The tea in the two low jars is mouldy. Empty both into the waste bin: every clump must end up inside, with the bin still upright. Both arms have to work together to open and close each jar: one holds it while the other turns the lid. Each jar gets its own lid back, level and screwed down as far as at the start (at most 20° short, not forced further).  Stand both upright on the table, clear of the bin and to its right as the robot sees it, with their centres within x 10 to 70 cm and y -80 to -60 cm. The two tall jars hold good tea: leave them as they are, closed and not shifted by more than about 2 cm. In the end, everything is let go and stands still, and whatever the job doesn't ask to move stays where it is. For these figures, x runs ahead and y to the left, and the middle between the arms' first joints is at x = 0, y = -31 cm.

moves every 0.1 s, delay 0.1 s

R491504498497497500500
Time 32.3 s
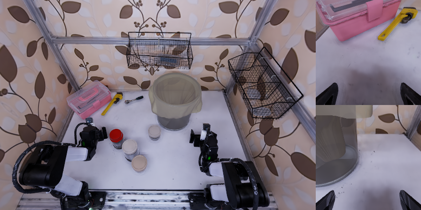C550 R562703370503531595600501497093 L404713378478553582597502525093

R483509495493494499500
R461510489489486499500
R445506486486480498500
R433501481484475497500
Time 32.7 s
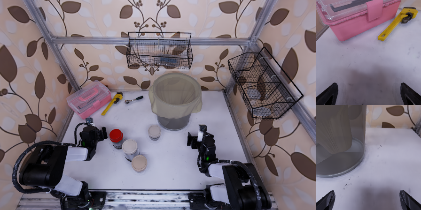C550 R553706367492539592600500509093 L404713378478553582597502525093

R429499477482473495500
R429501468479472492500
R431503462477472490500
R435501456477472487500
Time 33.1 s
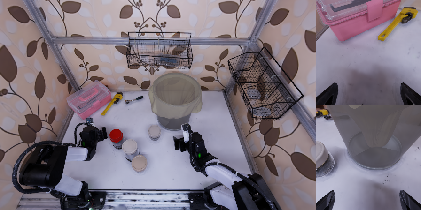C550 R528703361468553578592499539093 L404713378478553582597502525093

R438499453477472486500
R442497449478472484500
R445498446479472483500
R448498443481472481500
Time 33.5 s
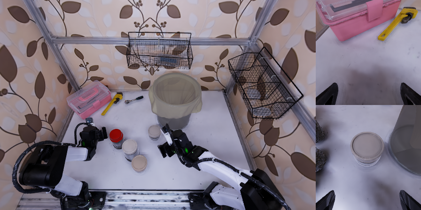C550 R505699348454570554576499565093 L404713378478553582597502525093

R450496442483472481500
R453494444486474481500
R457493447488476483500
R469495458491482486500
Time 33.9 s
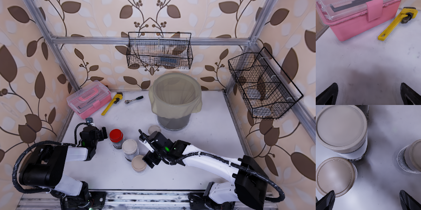C550 R486695332454583530553499585093 L404713378478553582597502525093

R479497468494486489500
R493500481496492492500
R499500489498496495500
R501499495498498497500
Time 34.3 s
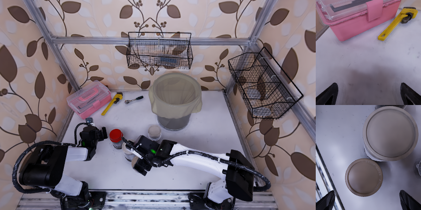C550 R480695325458588522544499590093 L404713378478553582597502525093

R499498496
R498497497
R497497498
R497497498
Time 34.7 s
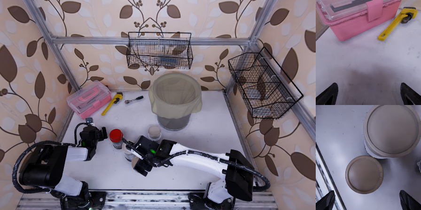C550 R481695324459589521544499590093 L404713378478553582597502525093

R498499498
R499500498
hold
hold
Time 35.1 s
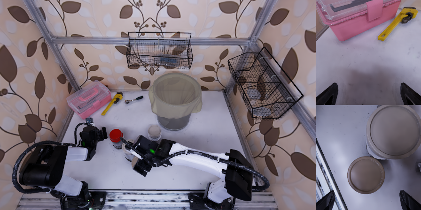C550 R481695324459589520543499590093 L404713378478553582597502525093

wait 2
R499501500
R499502500501500501500
R498507500
R498511500
R497518501
R497524501
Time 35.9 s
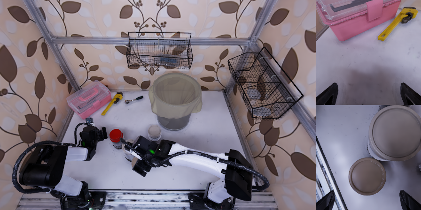C550 R480696324458588520542499591093 L404713378478553582597502525093

R496527503
R494525504
R494521504
R495518504
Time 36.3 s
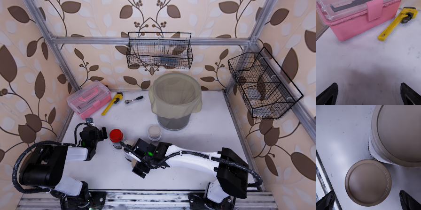C550 R478703324459589520542499591093 L404713378478553582597502525093

R497514503
R498512502
R500509502
R502508501
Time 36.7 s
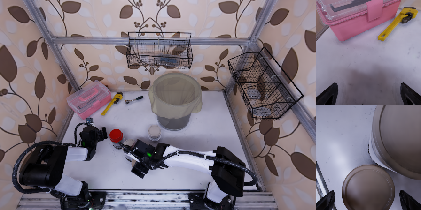C550 R476705325458589520542499591093 L404713378478553582597502525093

R503508500
R504508500
R504508500
R503506500
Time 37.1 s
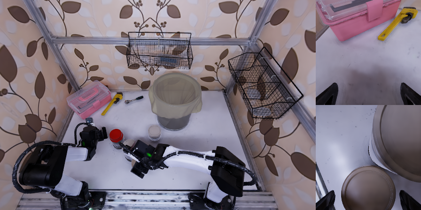C550 R477706324458589520542499591093 L404713378478553582597502525093

R501502501
hold
hold
hold
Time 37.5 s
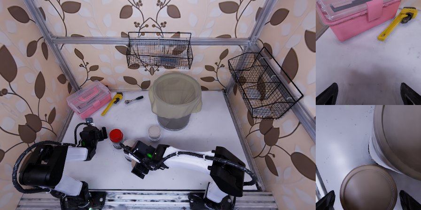C550 R477706324458588520542499591093 L404713378478553582597502525093

hold
R500502501
R499504502
R497507503
R497509504
R498508504 L500501499499500499500
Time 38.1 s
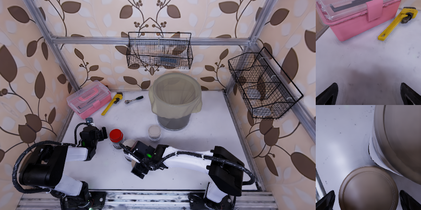C550 R476708325458589520542499591093 L404713378478553582597502525093

R499505504 L501502499
R499502503 L504499499497499489500
R500500503 L506495501496497480500
R500500503500500500474 L512477502494495467500
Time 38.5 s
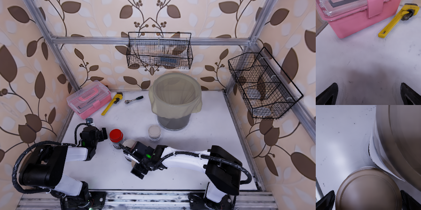C550 R476709325458589520542499591093 L404714377481557580597497525093

R501500503500500499474 L516462503493492457500
R501501502499500499482 L530450495489495453500
R501501501499500499484 L542451484484498451500
R502497500499500499484 L558458471476504453500
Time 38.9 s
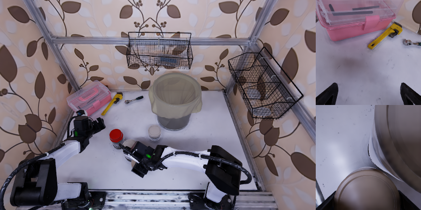C550 R476709325458588520542499591080 L409695382500561579587461530093

R503494500499500498484 L566462463472508455500
R512481498499505497490 L574465456467511457500
R519469495499509496490 L579465451464512459500
R529449496500520500490 L581466446458511459500
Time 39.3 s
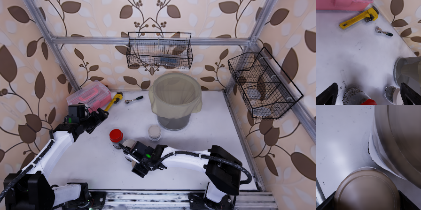C550 R478709324462591519544499590080 L429678374534570563569436534093

R535429500504529505490 L579469443452509460500
R531411510508538515490 L577475440443506462500
R526404519510544521490 L575475437437504464500
R524406526510548526486 L572474437431503469500
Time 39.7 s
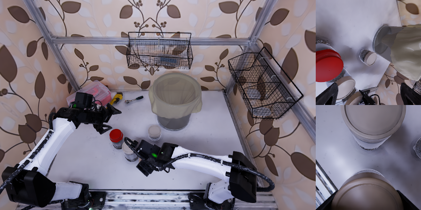C550 R487689325464587533568500573078 L452667362564571527549434557093

R524411528510549528486 L569473436427503474500
R522421525509543528486 L566476442431503481500
R520427522509537527490 L563479447436503487500
R515443516507526522490 L555488456451501492500
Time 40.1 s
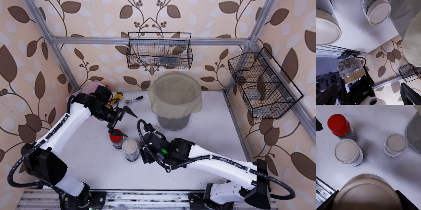C550 R492670332464576554590514541078 L474661348578560482544469584093

R511456511506518517490 L548495466465500495500
R507467507506511512490 L540503473477498497500
R506472505506507509490 L537510479485498498500
R504472505506505508490 L532512482490498498500
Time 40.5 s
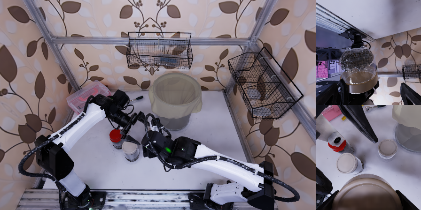C550 R494665333466573559593519530078 L488663338578552466545491589093

R503472504506504508490 L529506484494498497500
R498469505506504511490 L522500487497499497500
R497469504506503511490 L516496490498499496500
R495471504506502512490 L510494495499499497500
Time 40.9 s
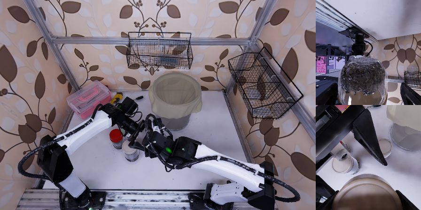C550 R497665334469573561595517528078 L494667334578551464544495590093

R493476503504501511490 L506495497
R495486501503500507490 L504496498
R497498500 L502497497
R500506499 L501498496
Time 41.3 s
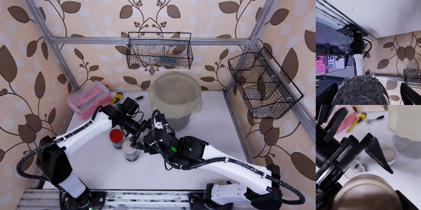C550 R495657335462566565592527527078 L496666334579549465544494590093

R500508499499500497490 L501498496
R500508499499500497490 L501498496
R500508499499500497490 L501498496
R501508499499500497490 L500498497
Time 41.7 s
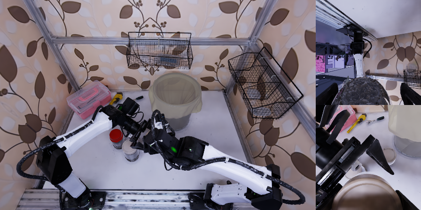C550 R495657335462566565592527528078 L496666334579549464544495590093

R501508500498500497490 L500497498
R501507500499500497490 L500498499
R501507500499500497490
R501506500 L500498499
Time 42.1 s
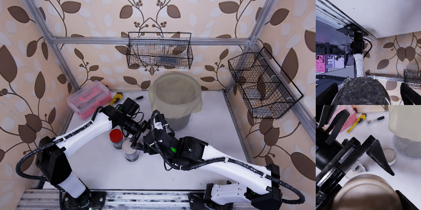C550 R495657335462566565592526528078 L496667333579550464543495590093

R502506500 L500497499
R502505499 L500497499
R502503499 L500497499
R502502499 L500498500
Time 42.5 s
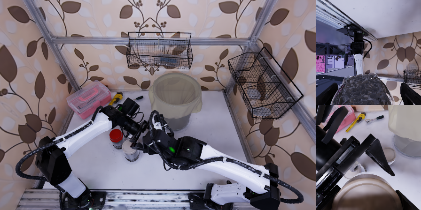C550 R494658335463567565593525527078 L496666333579549464543495590093

R502502499
hold
hold
hold
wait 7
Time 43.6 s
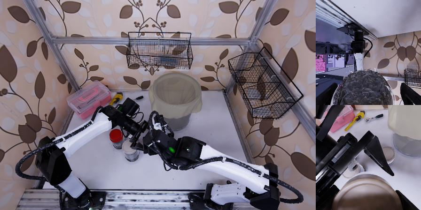C550 R495659334463567564593524527078 L496665333580548464544495590093

R501498500
R501498500
R501498500 L500499499
L500499497
L500498496
L499497494
L499497494
L499498495
R500498501 L499500496500500501492
R499498501 L500502496499500501492
R499498501 L500502497499500501495
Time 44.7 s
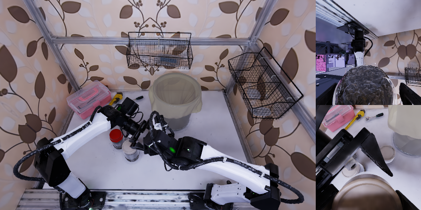C550 R495659334464568564593524527078 L496664332580548464544495590085

R498498501 L500502498
R498498501 L500502498
R498498501 L500502498
R498498501 L500502498500500501472
R498498501 L499503499500500501472
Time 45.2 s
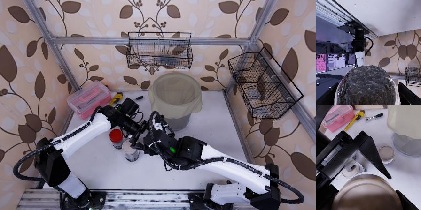C550 R496659335464568564593524527078 L496664331580548463544495590079

R498499500 L499503500501499500479
R498499500 L499503500500500500479
R498499500500499501516 L499503500500500501479
R498498501500500501516 L500502501
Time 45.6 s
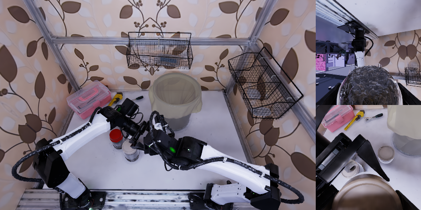C550 R495659334464568564593524527080 L496664331580548464544495590079

R499499500500500501512 L500502501
R498501499
R501504498
R502505498498499498500
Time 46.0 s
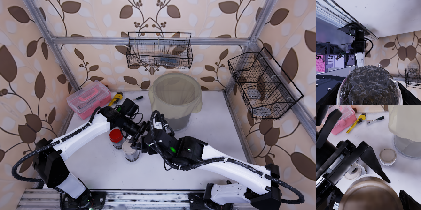C550 R494657335462566565593526527092 L495665331579549464543495590079

R503505497498500497500
R504504496499500497500 L502498500
R505503493 L502497500
R505502491 L501496500
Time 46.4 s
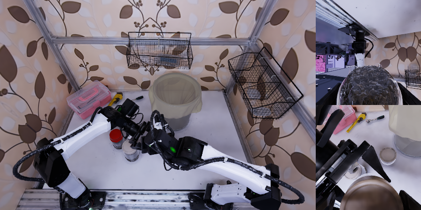C550 R494658335462566565593526527092 L495666331579550464544496590079

R505502491 L501496500
R505502492 L501496501
R505503494 L501496501
R504503495 L501497501
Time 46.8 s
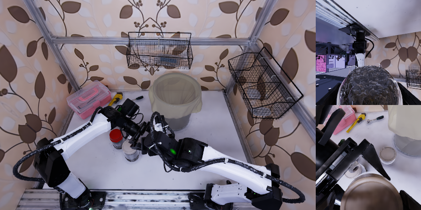C550 R495657333462566565593527527092 L495666331579550463544496590079

R504503495499499498493 L501497501
R504504495499499497493 L501498501
R504503496499499498495 L501498501
R501502498
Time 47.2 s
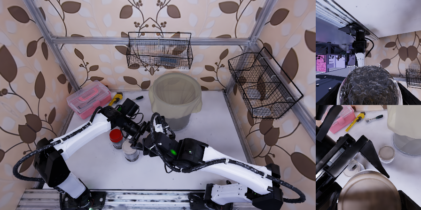C550 R496658332463567565593525527086 L495665331579549463544495589079

hold
hold
R500501500500500500478
R500501500499500500478
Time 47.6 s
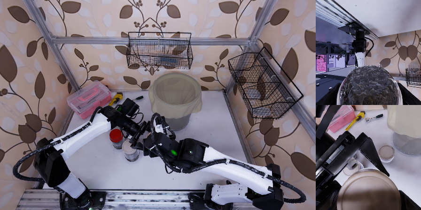C550 R496658332464567565593524527083 L496665331579549463544495589079

R498500500500499501484
R497501500499499501485
R498501500499499501485
R498500500
R498500500
R498500500
R498500500
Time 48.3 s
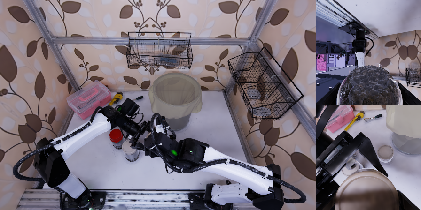C550 R496658332464567565593524527080 L496665331579549463544496589079

R498501500
R498500500
R498500500
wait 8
R495499499503490498490
R492499497507480495490
